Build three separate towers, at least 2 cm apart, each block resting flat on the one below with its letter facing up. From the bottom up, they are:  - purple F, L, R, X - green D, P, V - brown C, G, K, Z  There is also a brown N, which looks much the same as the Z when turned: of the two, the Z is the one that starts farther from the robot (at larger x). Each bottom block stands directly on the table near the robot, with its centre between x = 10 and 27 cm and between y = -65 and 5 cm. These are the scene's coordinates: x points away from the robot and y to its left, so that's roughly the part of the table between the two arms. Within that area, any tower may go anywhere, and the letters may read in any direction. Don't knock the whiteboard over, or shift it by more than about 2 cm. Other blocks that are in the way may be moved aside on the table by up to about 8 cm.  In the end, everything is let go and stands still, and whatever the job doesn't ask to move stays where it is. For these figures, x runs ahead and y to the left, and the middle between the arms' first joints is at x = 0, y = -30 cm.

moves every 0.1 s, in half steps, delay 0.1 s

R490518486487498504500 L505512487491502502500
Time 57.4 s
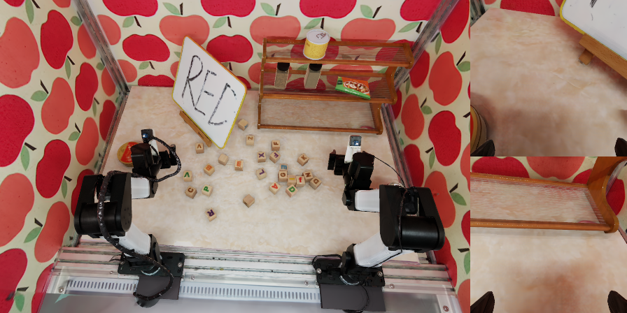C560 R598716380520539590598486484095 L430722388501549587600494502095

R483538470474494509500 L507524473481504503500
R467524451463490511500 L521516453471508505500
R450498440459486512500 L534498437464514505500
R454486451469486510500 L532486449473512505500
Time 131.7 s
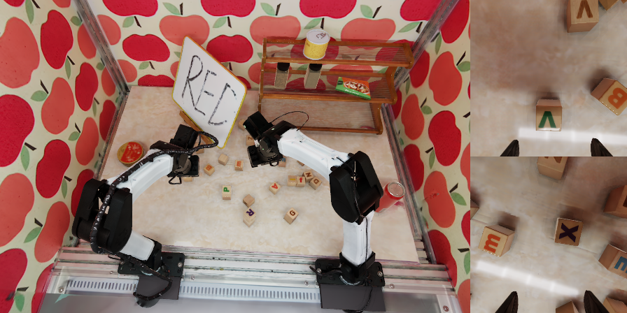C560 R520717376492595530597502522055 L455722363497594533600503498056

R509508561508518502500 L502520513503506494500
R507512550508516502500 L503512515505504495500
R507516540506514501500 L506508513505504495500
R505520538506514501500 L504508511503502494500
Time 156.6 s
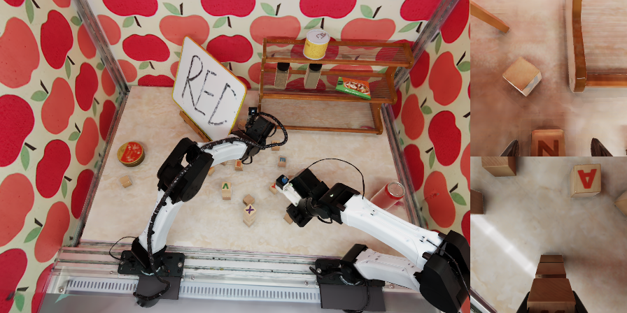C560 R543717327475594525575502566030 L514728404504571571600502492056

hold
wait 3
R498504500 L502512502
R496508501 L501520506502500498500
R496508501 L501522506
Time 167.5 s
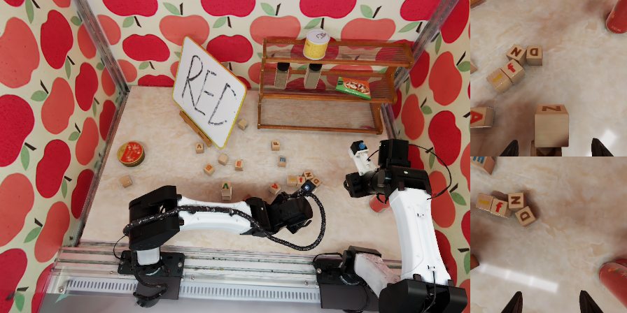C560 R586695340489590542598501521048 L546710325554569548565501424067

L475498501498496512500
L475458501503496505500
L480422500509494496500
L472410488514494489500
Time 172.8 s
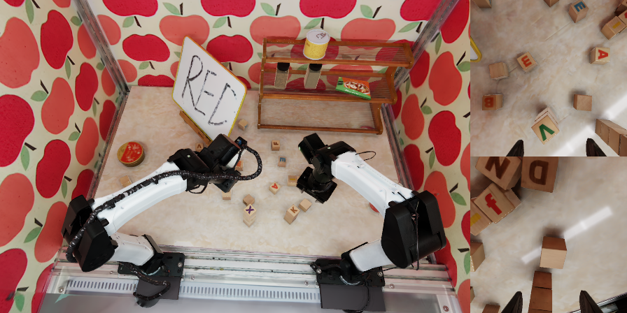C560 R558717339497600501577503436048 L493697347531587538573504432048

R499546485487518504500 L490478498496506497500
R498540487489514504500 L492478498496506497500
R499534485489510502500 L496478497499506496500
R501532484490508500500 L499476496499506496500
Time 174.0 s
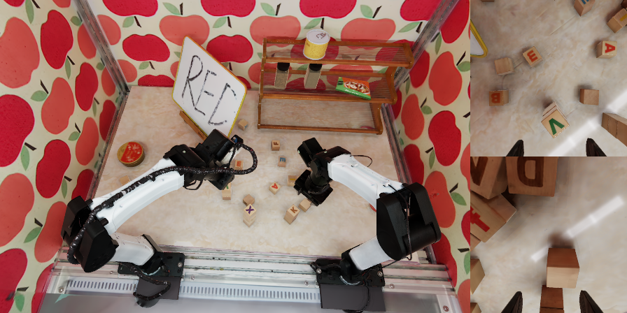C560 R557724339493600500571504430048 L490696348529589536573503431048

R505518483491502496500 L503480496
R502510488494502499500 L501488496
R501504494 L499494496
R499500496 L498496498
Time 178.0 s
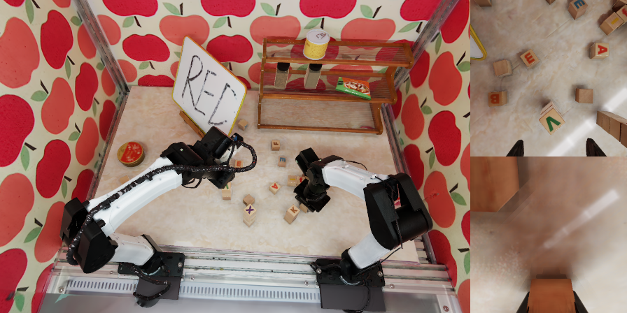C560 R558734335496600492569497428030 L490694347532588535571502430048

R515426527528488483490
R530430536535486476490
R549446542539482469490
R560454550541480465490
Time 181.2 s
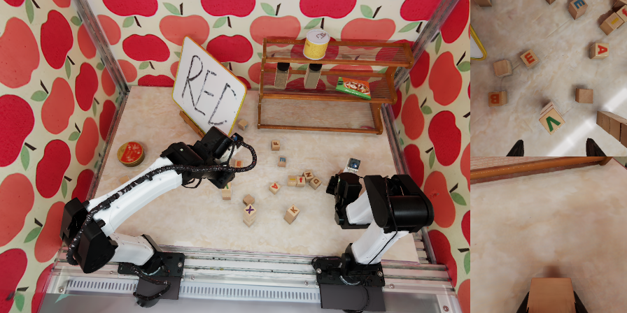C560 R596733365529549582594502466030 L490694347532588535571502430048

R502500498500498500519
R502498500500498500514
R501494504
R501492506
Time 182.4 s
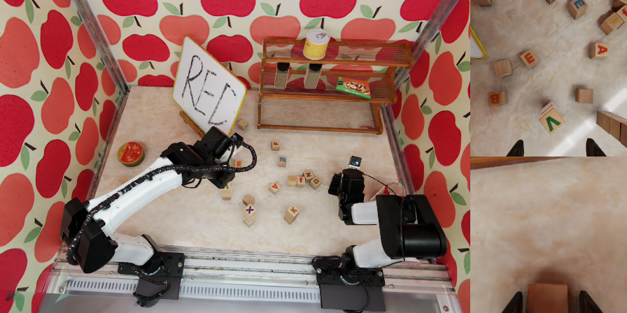C560 R596731363525562574595499469048 L490694347532588535571502430048

R496498481450502519500
R495494485452502519500
R494490489453504520500
R496490489455504520500
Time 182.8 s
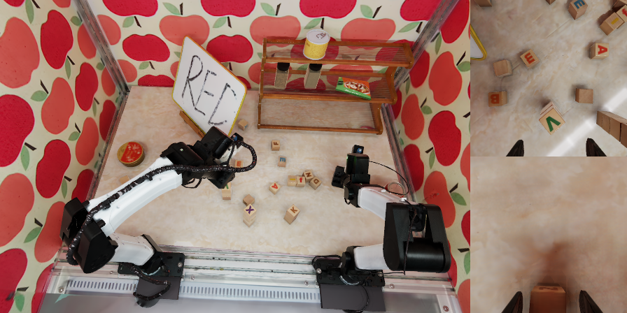C560 R596727365520577561595500469048 L490694347532588535571502430048

R496496489453504520500
R494508478447504520500
R491512472443504520500
R490512468441504521500
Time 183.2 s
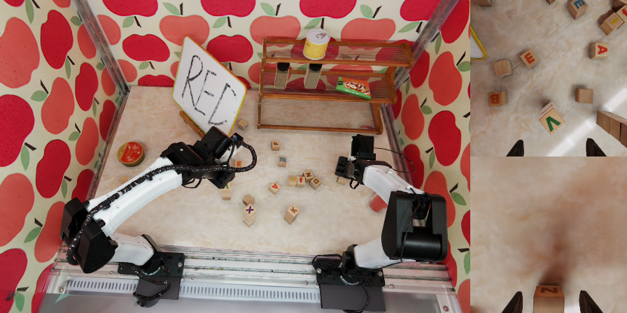C560 R597724367515587547595501468048 L490694347532588535571502430048

R489512463441504521500
R489510459439504521500
R488508457439502521500
R488504457439502521500
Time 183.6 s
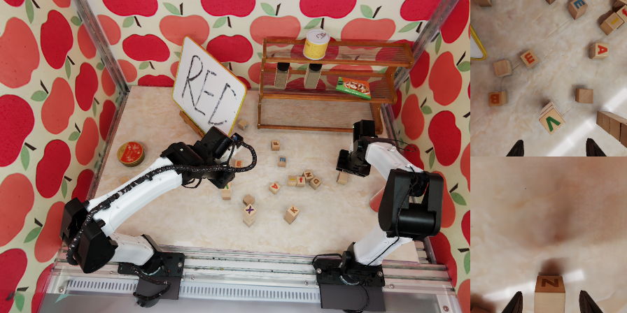C560 R597725367506598520594501467048 L490694347532588535571502430048

R488502455439502521500
R488500457452500515500
R488500457468500510500
R489498461478498506500
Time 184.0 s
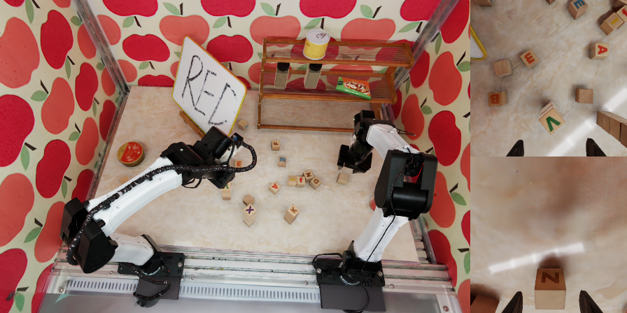C560 R597726366499600501594501466048 L490694347532588535571502430048

R492496470485498505500
R494496480489500504500
R495496485491500502500
R496496489493500503500
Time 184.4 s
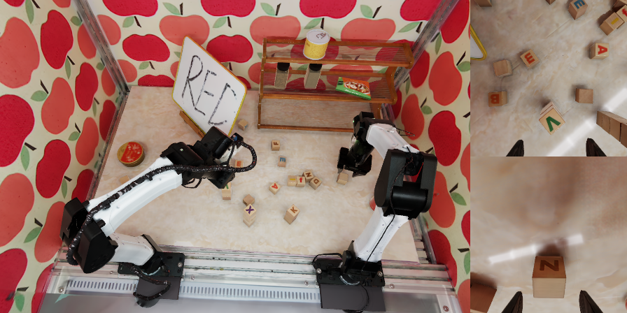C560 R596726363498600496594501466048 L490694347532588535571502430048

R499498494
hold
hold
hold
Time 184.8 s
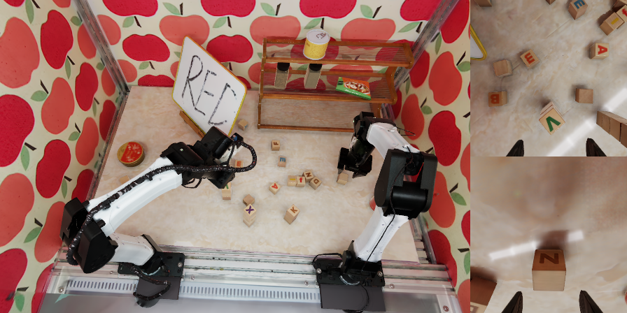C560 R596725362497600494594501466048 L490694347532588535571502430048

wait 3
R500510508504500499500
R499520514507500497500
R500532512506502499500
R497540506
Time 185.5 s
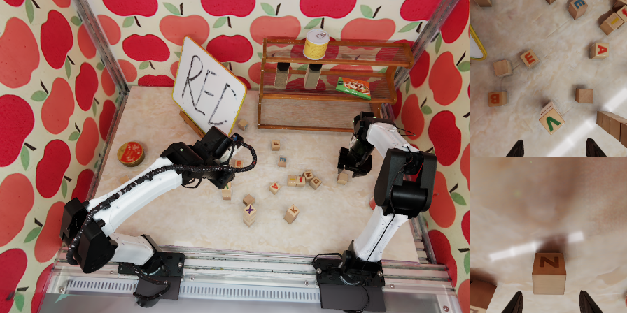C560 R596727364497600496594501466048 L490694347532588535571502430048

R496540499
R494534497
R494530497
R495528495500502500500
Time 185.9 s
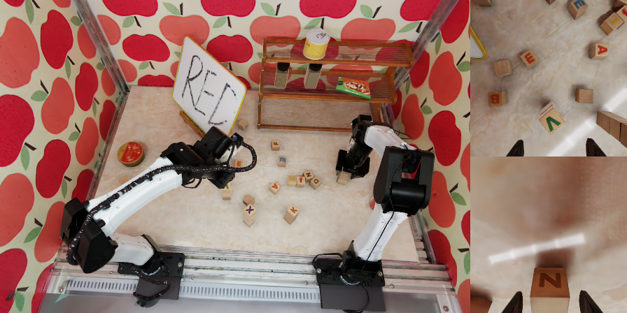C560 R596731364497600496594501466048 L490694347532588535571502430048

R495524495
R493524493496502499500
R492524488
R492522486
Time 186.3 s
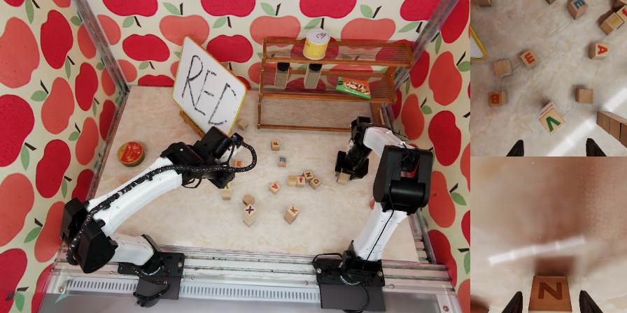C560 R596733364497600496594501466048 L490694347532588535571502430048

R494518487
R496512491
R495512493
R495510493
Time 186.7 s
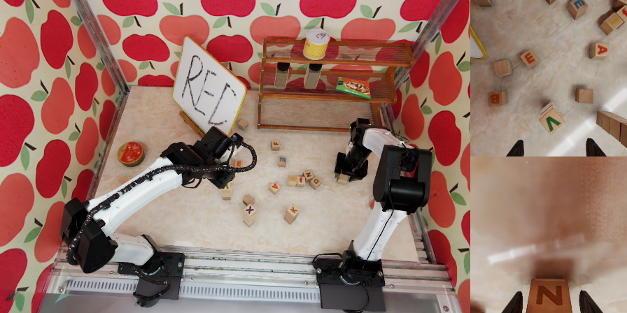C560 R596734363497600495594501466048 L490694347532588535571502430048

R495510493
R497508493
R497506495
hold
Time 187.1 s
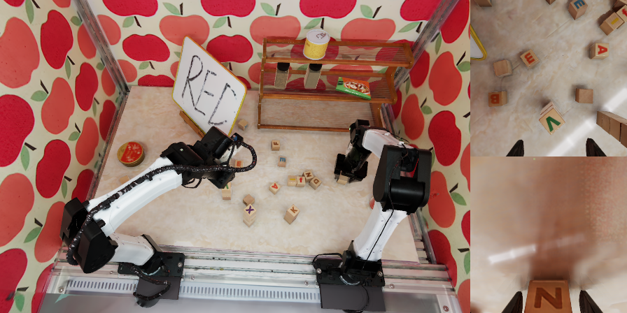C560 R596735362497600495593501465048 L490694347532588535571502430048

hold
hold
hold
hold
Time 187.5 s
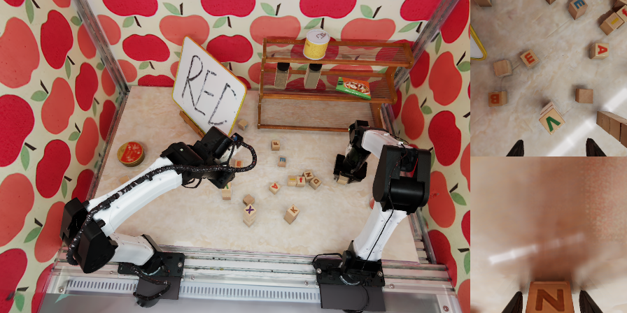C560 R595736362497600495593501464048 L490694347532588535571502430048

hold
R500498500498498500469
R500498500498498500469
R500498500498498500483
R500498500498500500488
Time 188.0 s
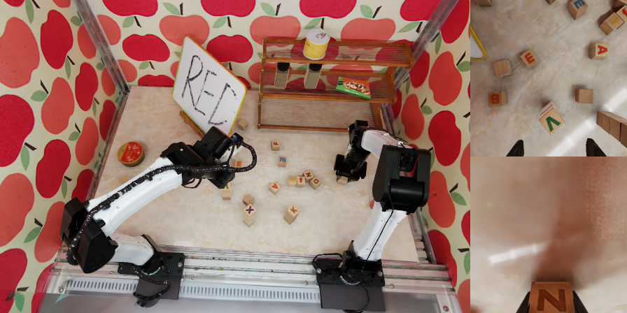C560 R595736362497600495593501465030 L490694347532588535571502430048

R500498500500500500488
R502498500500500500488
R501486504
R503472507
R506470523517500495490
R510474534532500490490
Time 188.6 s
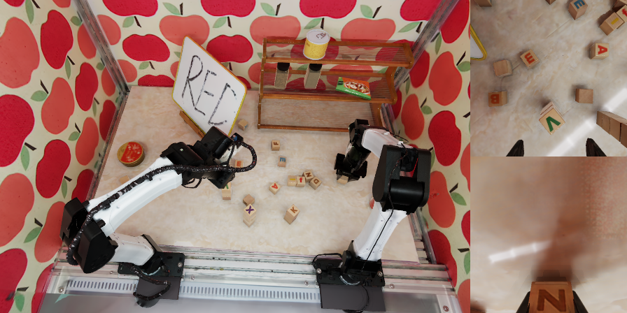C560 R595734363497600494594501465030 L490694347532588535571502430048

R510478532546500484490
R510472532557500480490
R510468534563502479490
R511466539563504479490
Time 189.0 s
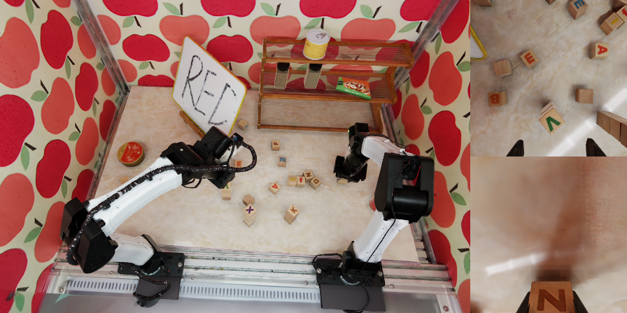C560 R595734361503599510594500466030 L490694347532588535571502430048

R513470537563504481490
R512472535560504483490
R513476529558504483490
R510476531558502483490
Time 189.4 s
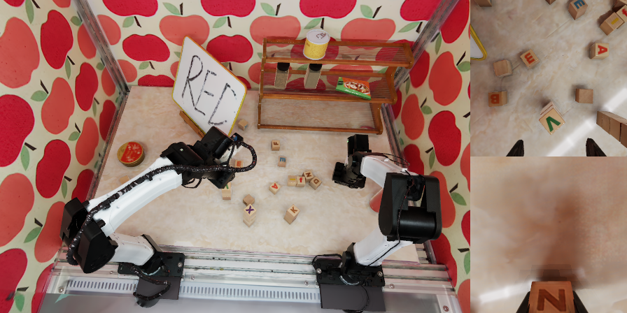C560 R595734360510595530594500467030 L490694347532588535571502430048

R511472537563502481490
R513472539565504480490
R514472541565504480490
R515474539565504480490
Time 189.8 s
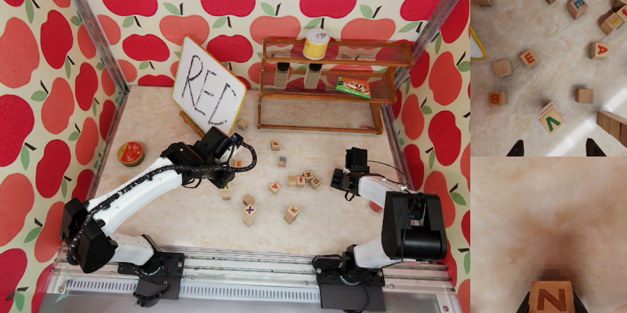C560 R595734361517584552595501468030 L490694347532588535571502430048

R514476533563504481490
R513476527561504481490
R512476521559504481490
R513478519559504481490
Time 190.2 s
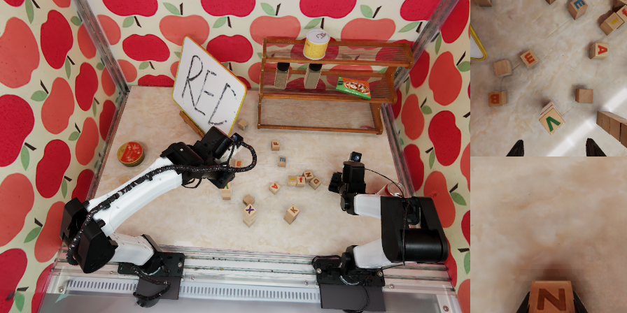C560 R595733364524565572595502467030 L490694347532588535571502430048

R512484512544504484490
R509490508529502489490
R508496502515502495490
R505500495507500495490
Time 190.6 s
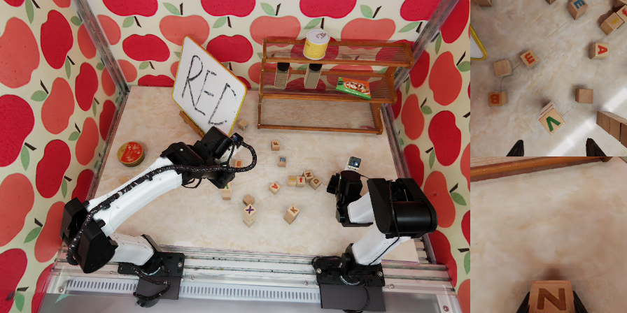C560 R596733366528551582594502467030 L490694347532588535571502430048

R503500493
R504502491
R504502491
R504502491
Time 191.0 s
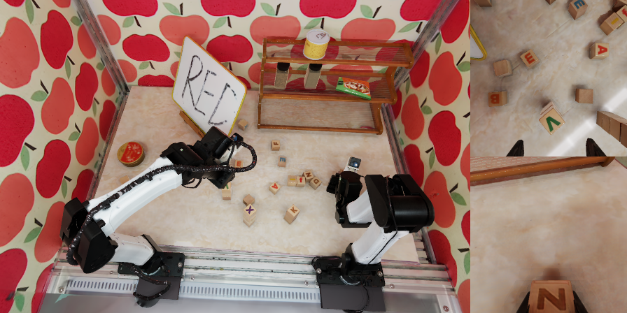C560 R596733366528549583594502467030 L490694347532588535571502430048

R504502489
R504502491
R503502493
R501502496
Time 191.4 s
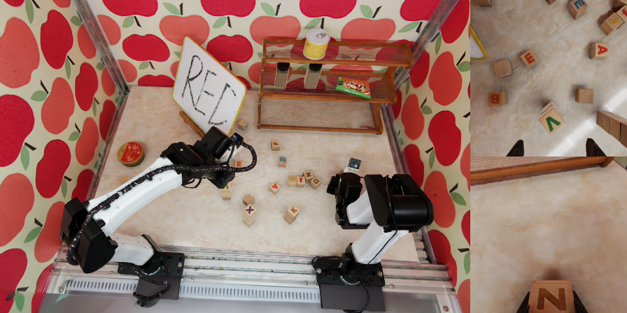C560 R596733365528549583594502467030 L490694347532588535571502430048

hold
hold
hold
R500502498500502500519
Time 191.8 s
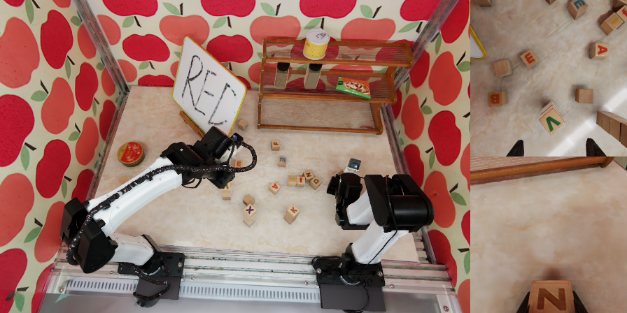C560 R596733365528549583595502467030 L490694347532588535571502430048

R500500498500502500519
R502500500500502500514
R502486511506502501500
R502486511506502501500
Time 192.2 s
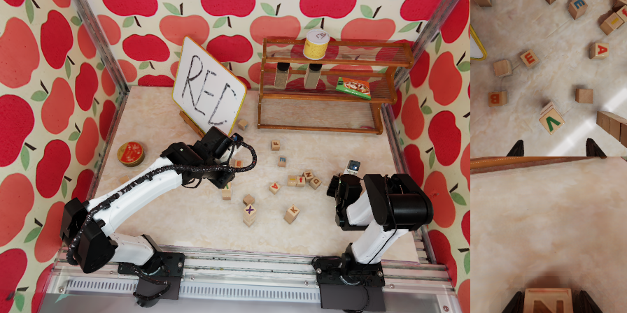C560 R597735364528551581594500467048 L490694347532588535571502430048

R502486511506502501500
R502490498496502501500
R502492488487502502500
R499494482479500504500
R496498479475500505500
